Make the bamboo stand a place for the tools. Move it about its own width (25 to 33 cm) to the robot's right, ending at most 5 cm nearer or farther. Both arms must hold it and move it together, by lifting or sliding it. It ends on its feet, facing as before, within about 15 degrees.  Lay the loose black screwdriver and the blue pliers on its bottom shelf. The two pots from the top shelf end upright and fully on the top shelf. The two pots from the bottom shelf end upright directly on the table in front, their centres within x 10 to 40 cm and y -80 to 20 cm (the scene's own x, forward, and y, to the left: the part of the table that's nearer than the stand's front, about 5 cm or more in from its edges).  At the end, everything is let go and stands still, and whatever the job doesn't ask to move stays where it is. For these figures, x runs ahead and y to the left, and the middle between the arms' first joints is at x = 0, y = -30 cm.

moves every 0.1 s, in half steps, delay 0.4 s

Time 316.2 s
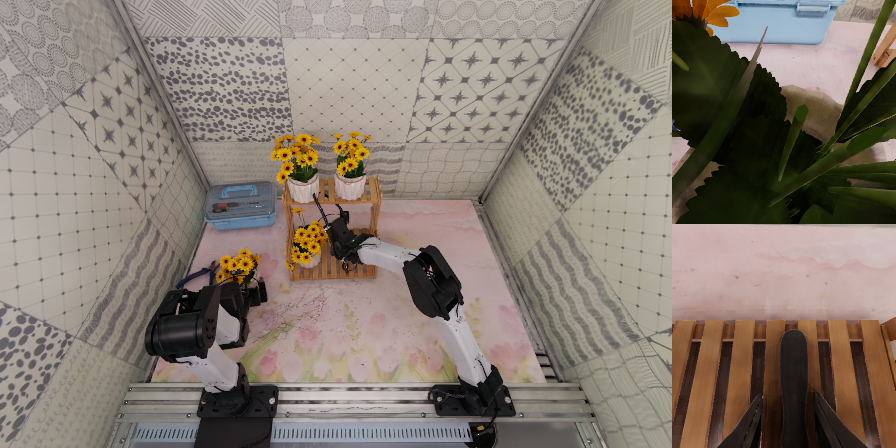C551 R509712401497574567600499505040 L428711362488547587599499514094

R493424445511484504512 L504510436468500497500
R477438424518466506522 L496504432468504497495
R459452418525452509516 L487492431469504499495
R449460421531442514521 L477472434474508500489
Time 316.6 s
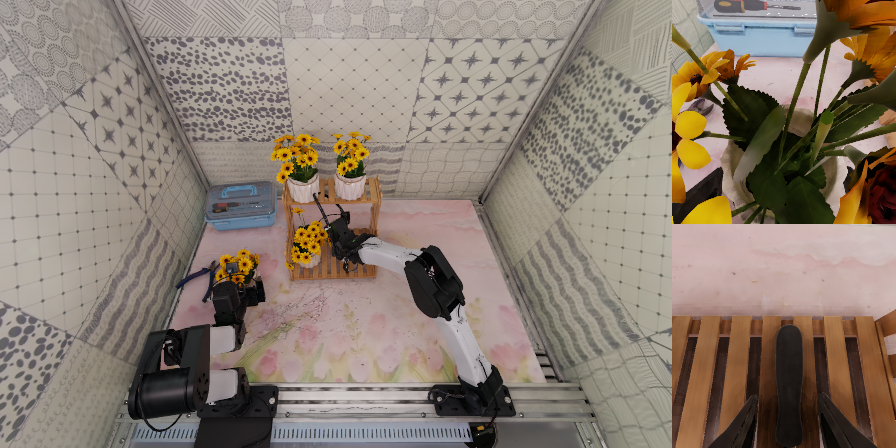C551 R510710399498575566600498505051 L429704358488548587599499514094

R440458430535436519514 L478458439477516500492
R433452440540430525513 L476462440476520498488
R427444448541426529506 L483464445476524498492
R422442455541422534500 L485476461478528497488
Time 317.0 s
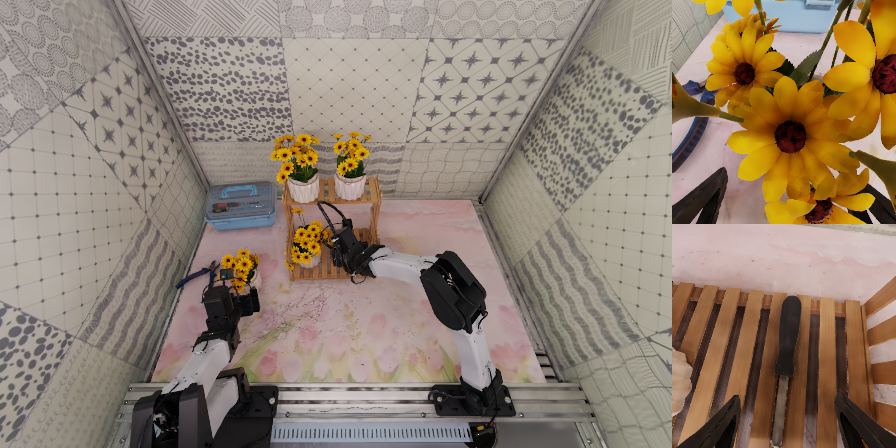C551 R511707385486572568597497523081 L425702346486559579599499517086

R420442459541420536500 L483480478480530498491
R431442470536434533500 L472492507484530499487
R443442479532448528500 L465502527487528500492
R459450489524466522500 L453512554490528503488
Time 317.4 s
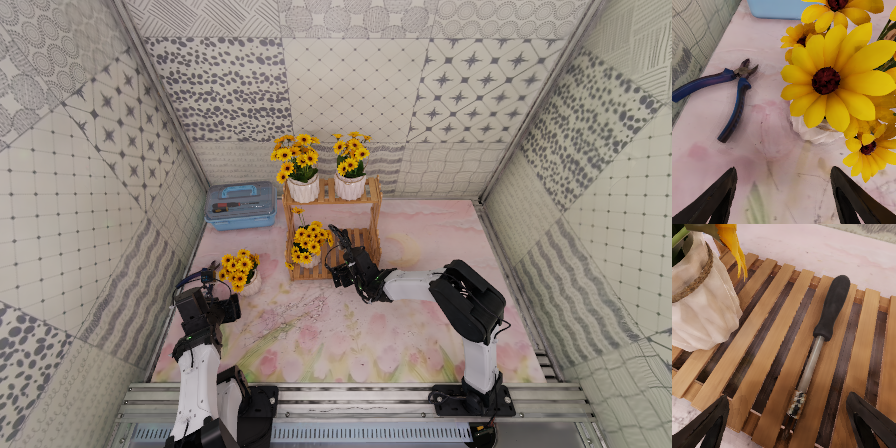C551 R507709374459562567585499553094 L417697337488568572599500517071

R471466489514478515500 L440516572495524506491
R481482492507486509500 L429510591501522512488
R488490494504492505500 L421510597504520512492
R492494496502494503500 L433500583508516514493
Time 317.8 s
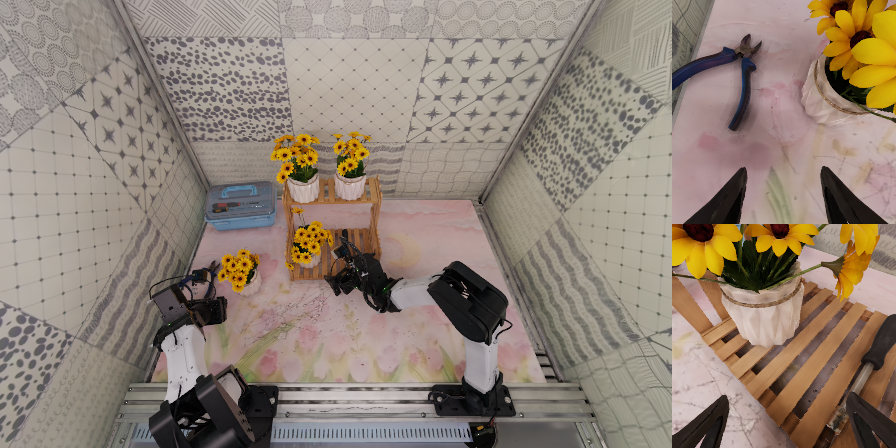C551 R500705370437549560569501572094 L412701337497578562599496511058

R495498496 L444492569508514514500
R496500495 L466482544510510513500
L478480530510508510500
L486480521510508510500
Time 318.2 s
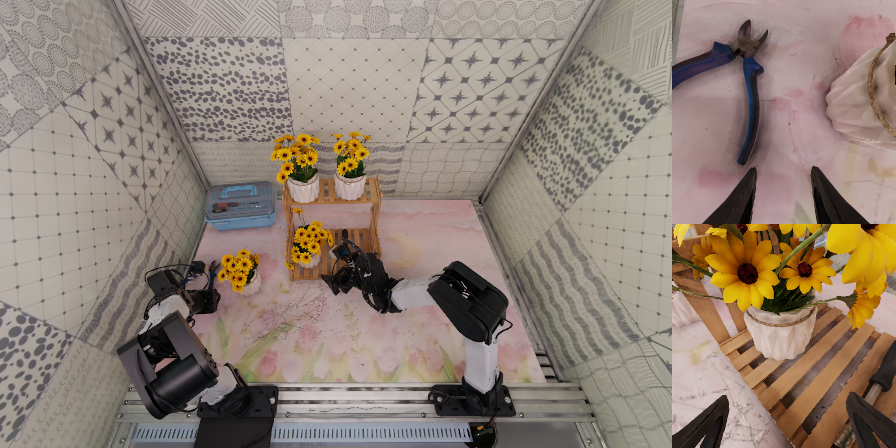C551 R498702370431543558565500576094 L402709348503584554600494503043

L488480520509508508500
L489480519509506508500
L489482519508506507500
L491482517508504507500
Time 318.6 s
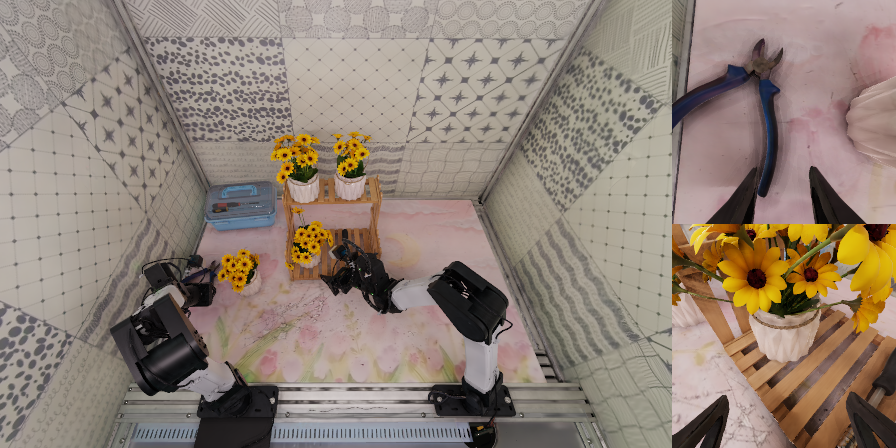C551 R497702369430542557563500577094 L399709351503584555600496501042

L493486513506504505500
L496492508
L501496504
L502498503
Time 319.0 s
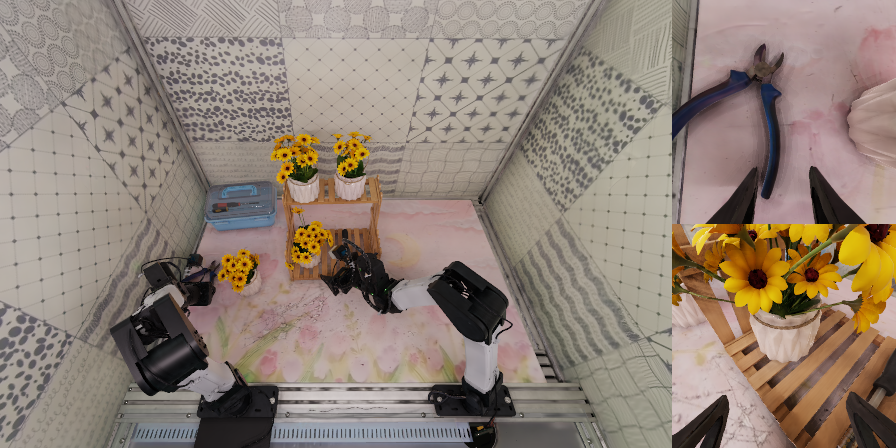C551 R497702369430542557563500577094 L399708352502583556600498499042

hold
hold
hold
hold
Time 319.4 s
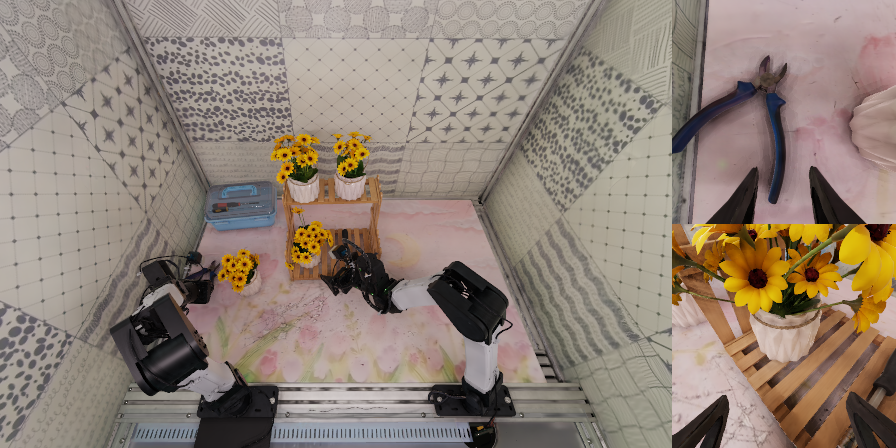C551 R497702369430542557563500577094 L398707353501582558600500498042

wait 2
R493500508 L500504503
R485500514 L499510506
R465500530 L495522514499502498500
R444494546 L492532519
R435490553 L493536521
R438494551 L493532521
R446500542 L496528518
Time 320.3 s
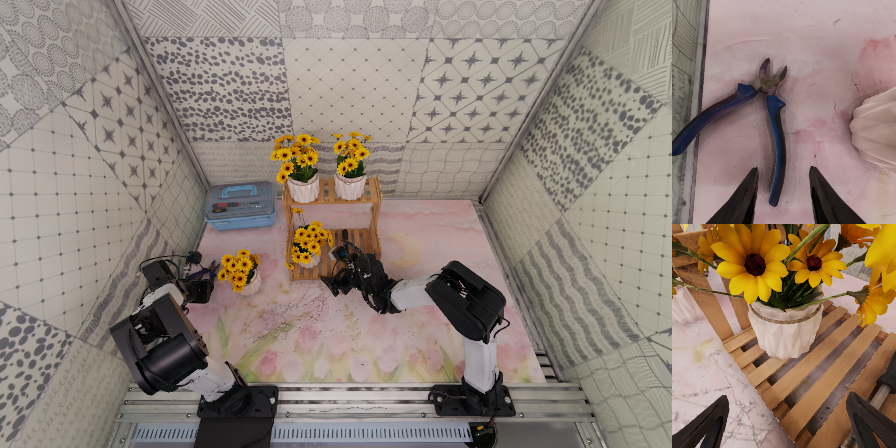C551 R496704370430544557563500577094 L397708354501582558600500498042

R450502537 L500528513
R452504532 L502524506
R452502530 L506522501
R452502527 L509520495
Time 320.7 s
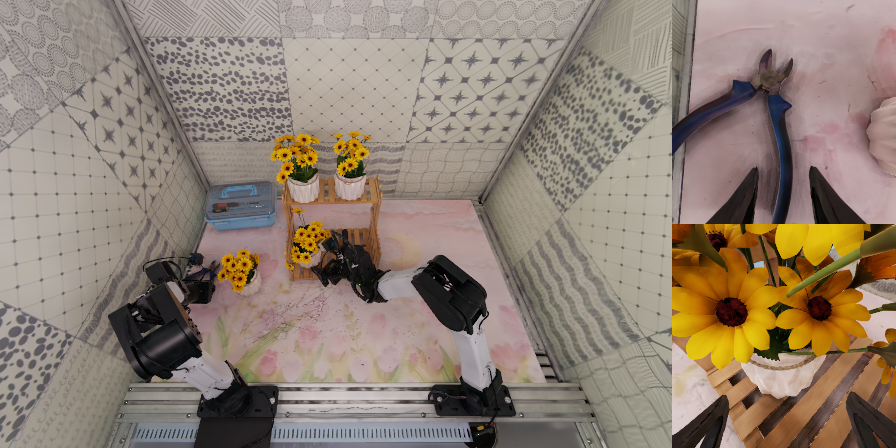C551 R488703378430541558563500577094 L396713356502582557600499498042

R452502527 L512520493
R462500522 L514518492
R472500517 L514518489
R482500506 L514518489496502495500
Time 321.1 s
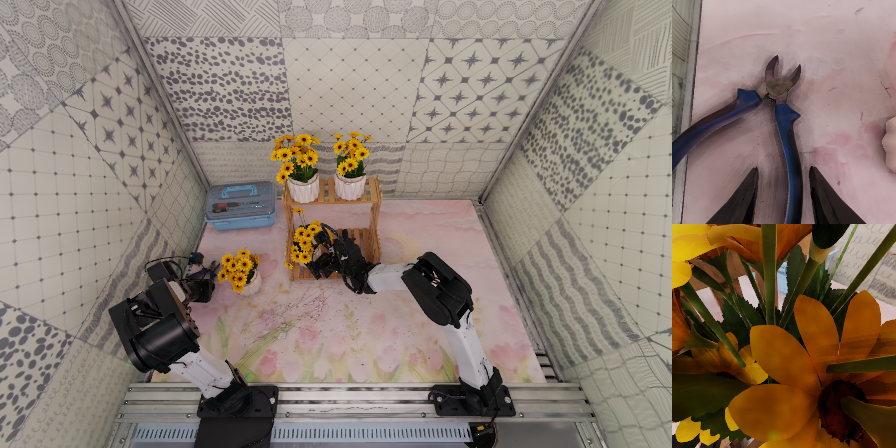C551 R481704384429541557563500578094 L395715358501581559600501497042

R487498503 L514518489496502495500
R490498500 L514516492496502495460
R489496499 L509510495498500497460
R490494500 L504504499500500500482
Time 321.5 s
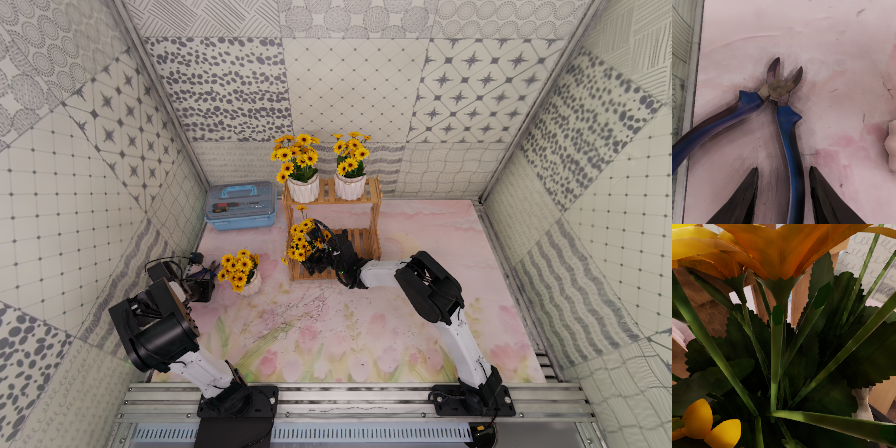C551 R476705388429542557563500578094 L395715358501581559600501497042

R490494500 L500502497498500501490
R490494500 L500502497498500501490
R493496498 L500502497497500500490
R496500498 L500502497
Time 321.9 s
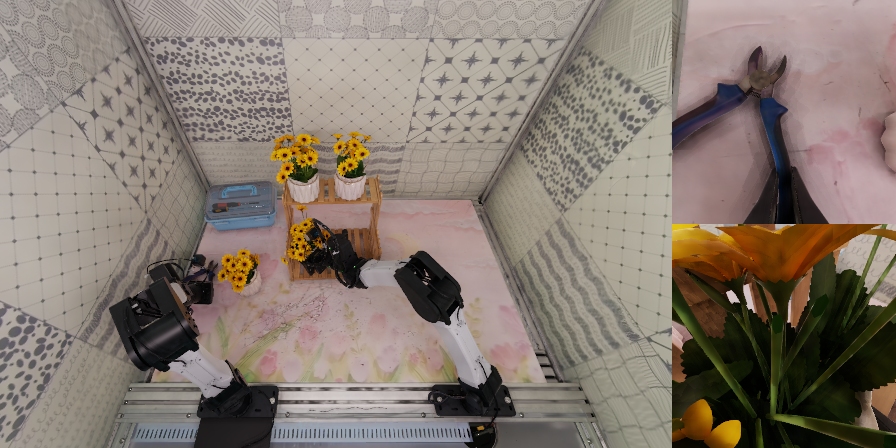C551 R476706388430542557563500578094 L396717357503581558600499497011

L500502497
R500500500498500501477
R500498500500500500477
R500498500500500500482
